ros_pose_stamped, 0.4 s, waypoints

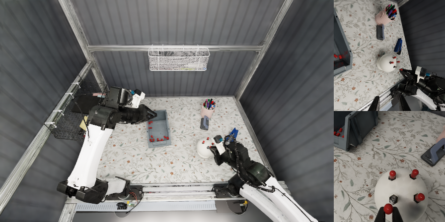R 181 -191 161, 70 42 -58, 53 -84 3, 9. L 248 126 387, 37 -72 -58, -23 -68 70, 26. Camera -139 62 887, 64 0 -77, -2 -100 -1
right_pose: {position: {x: 0.1814, y: -0.1915, z: 0.1612}, orientation: {x: -0.851, y: -0.254, z: -0.445, w: 0.115}}
right_gripper: {position: 0.0090}
left_pose: {position: {x: 0.2484, y: 0.1256, z: 0.3871}, orientation: {x: 0.889, y: -0.028, z: 0.221, w: 0.400}}
left_gripper: {position: 0.0261}

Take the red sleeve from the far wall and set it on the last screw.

right_pose: {position: {x: 0.1879, y: -0.1909, z: 0.1608}, orientation: {x: -0.850, y: -0.252, z: -0.447, w: 0.116}}
right_gripper: {position: 0.0042}
left_pose: {position: {x: 0.2484, y: 0.1256, z: 0.3864}, orientation: {x: 0.889, y: -0.028, z: 0.220, w: 0.399}}
left_gripper: {position: 0.0255}
